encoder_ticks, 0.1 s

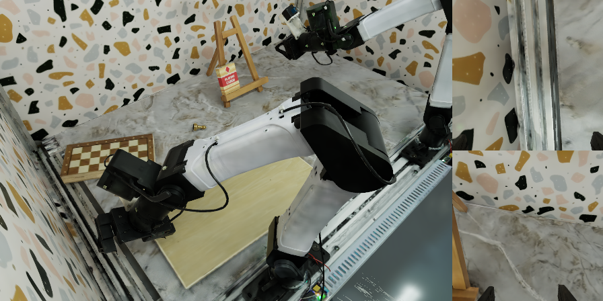R joints 19 102 62 13 20 -4, 500 -196 168, 91 -5 -40, 4 -98 21, 50. L joints 41 78 43 -22 -5 50, 239 530 76, 35 41 -84, -6 -89 -45, 94. Camera -136 583 637, 55 -46 -70, -64 -77 0
2261,3203,2758,2200,2277,2001,50,2515,2931,2532,1793,1993,2621,94

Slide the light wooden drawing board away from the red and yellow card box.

2261,3203,2758,2200,2277,2001,50,2541,2988,2507,1863,2022,2696,95
